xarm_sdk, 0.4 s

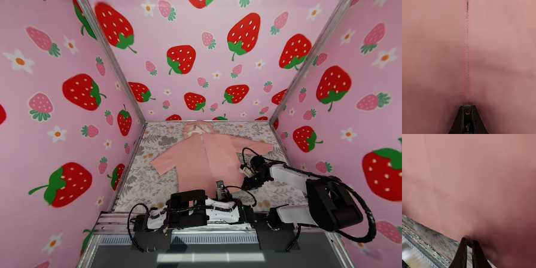R 163 -193 23, -14 45 -88, 22 -85 -47, 8. L 136 -36 31, 71 18 -68, 23 -97 -2, 11. Camera -52 63 799, 64 0 -77, -1 -100 0
right.set_servo_cartesian([162.7, -192.9, 23.3, -151.7, 1.2, 14.9])
right.set_gripper_position(76)
left.set_servo_cartesian([135.7, -35.6, 31.0, -178.6, -47.3, 12.2])
left.set_gripper_position(95)

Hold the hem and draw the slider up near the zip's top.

right.set_servo_cartesian([180.9, -190.1, 16.1, -152.5, -3.3, 15.5])
right.set_gripper_position(61)
left.set_servo_cartesian([141.6, -35.6, 34.5, -179.7, -46.9, 13.2])
left.set_gripper_position(0)
